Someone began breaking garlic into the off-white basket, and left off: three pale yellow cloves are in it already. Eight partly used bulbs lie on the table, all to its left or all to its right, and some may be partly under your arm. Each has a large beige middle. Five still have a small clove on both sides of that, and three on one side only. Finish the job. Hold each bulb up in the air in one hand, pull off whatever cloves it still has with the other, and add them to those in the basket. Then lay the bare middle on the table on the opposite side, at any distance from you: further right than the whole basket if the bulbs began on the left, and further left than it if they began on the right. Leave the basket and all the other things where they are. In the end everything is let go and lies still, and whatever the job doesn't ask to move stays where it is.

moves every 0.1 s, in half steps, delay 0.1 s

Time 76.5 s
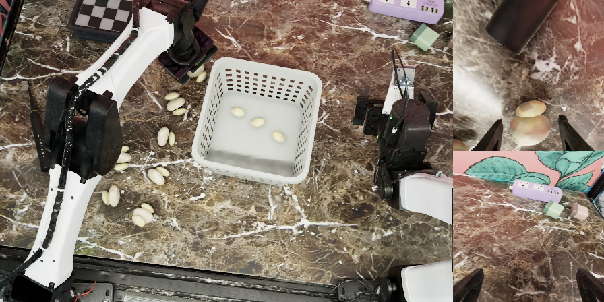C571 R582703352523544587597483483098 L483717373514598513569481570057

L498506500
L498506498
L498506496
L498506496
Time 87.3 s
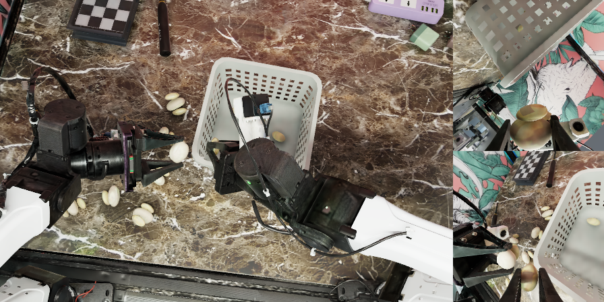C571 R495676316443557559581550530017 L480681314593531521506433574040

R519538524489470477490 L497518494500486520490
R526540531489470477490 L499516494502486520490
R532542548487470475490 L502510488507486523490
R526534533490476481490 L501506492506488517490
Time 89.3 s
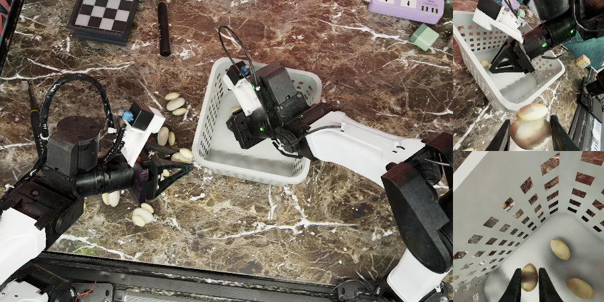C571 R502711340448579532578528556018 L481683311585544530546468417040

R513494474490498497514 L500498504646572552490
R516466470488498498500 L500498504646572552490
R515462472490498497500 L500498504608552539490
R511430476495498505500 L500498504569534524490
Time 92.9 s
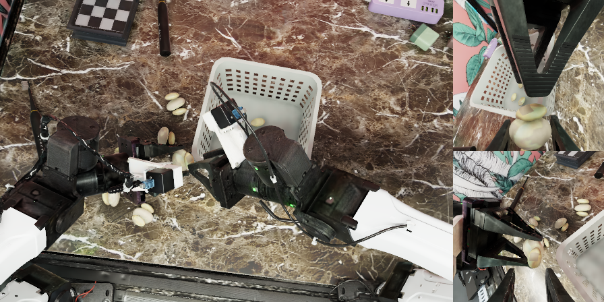C571 R488676307424555535562546563031 L481682312585544531505551414040

R504506498
hold
hold
hold
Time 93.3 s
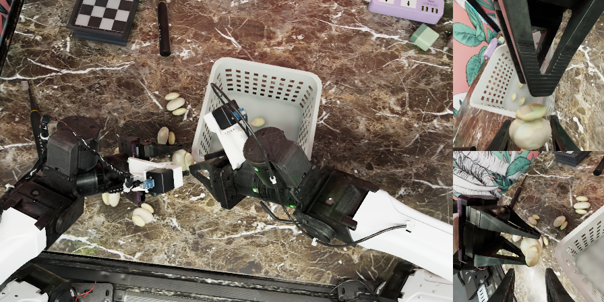C571 R488677307425556535563546562031 L481682312585544531505551414040

hold
R497508504
R491516509502502500500
R491516509
R485518512
R483514512502500504500
R479510513
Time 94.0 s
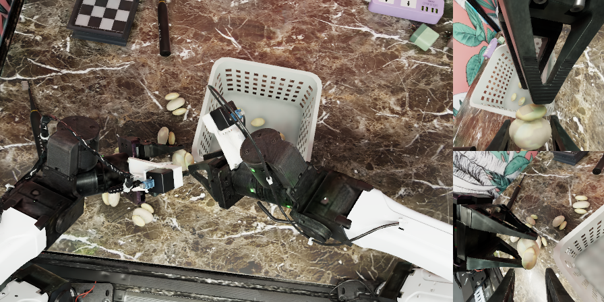C571 R487679308425556536564546562031 L481682312585544531505551414040

R479510513
R483504510
R483504508
R481502508503500506500
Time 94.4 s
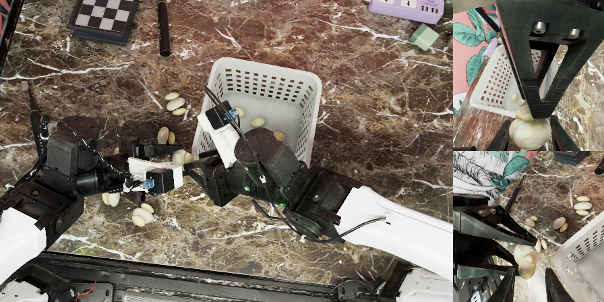C571 R485681309425555536563546562031 L481682312585544531505551414040

R481502508
R485502508
R491500505
R495500505
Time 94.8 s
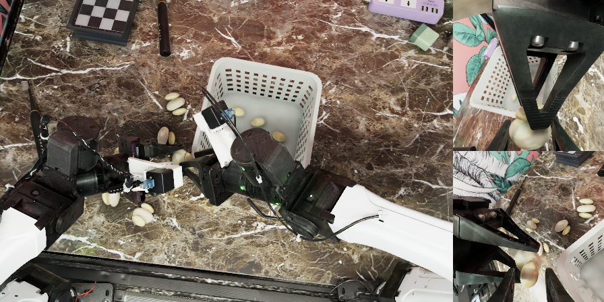C571 R484682309424554536562547563031 L481682312585544531505551414040

R494502503
R496504502
R496504502
hold
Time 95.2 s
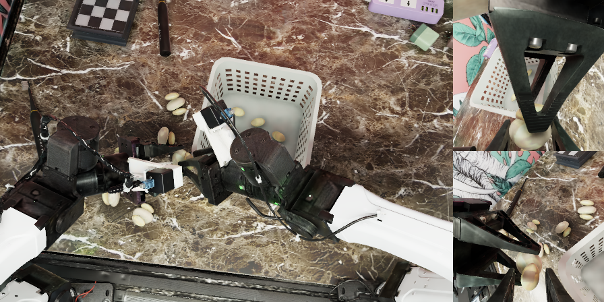C571 R483682310423553536562547563031 L481682312585544531505551414040

hold
hold
hold
R500498500500500500469
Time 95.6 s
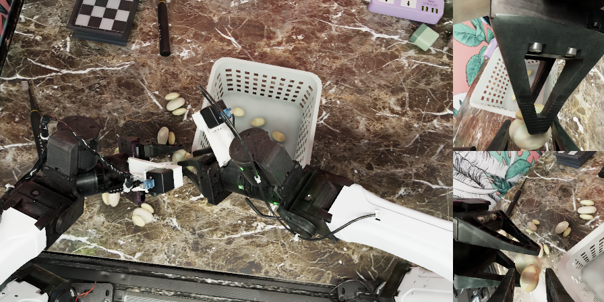C571 R483682310423553536562547563031 L481682312585544531505551414040

R500500500500500500469
R500498500500500500484
R500498500500498500484
R500498500500498500484
R509492495 L496502502500510486490
R519486492 L493506507503522473490
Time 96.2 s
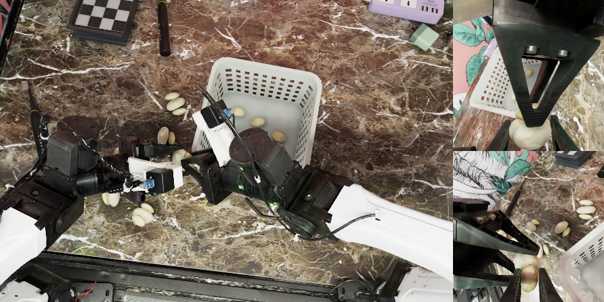C571 R483682310424553537563547562017 L481682312585543531505551414040

R532478484 L493506505503532463490
R547470476 L491506505507534459490
R559464471 L488506503506522471490
R559468471 L499490494509522477490
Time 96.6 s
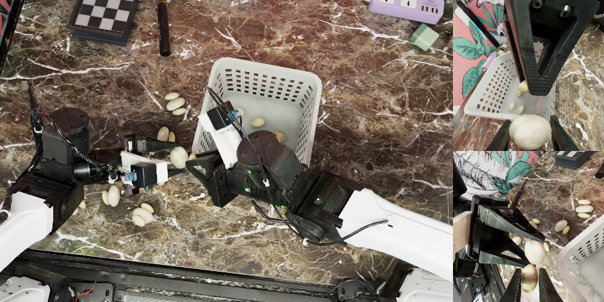C571 R486678308423552537562547562017 L479686314593530520503548412040

R562492498500506484490 L507468489514518482490
R569510524501514472490 L507474491510514487490
R567526552502518468490 L503484494505508491490
R559520571506518469490 L501492496501506496490
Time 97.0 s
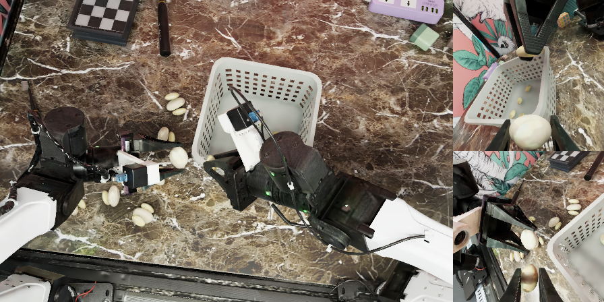C571 R494676307427555539566544561017 L480684314596522515501552415040

R550514580509516473490 L500496496
R543518583507516473490
R541520584507514473490
R538516582509514475490
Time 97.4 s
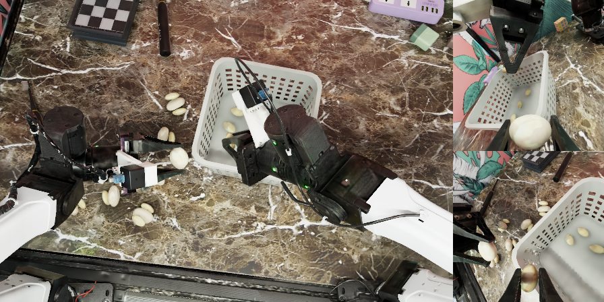C571 R502681321440564548578533554017 L480683313597520513500553415040

R541516584509514475490
R541518584509514473490
R538520582509514475490
R536532576509514473490
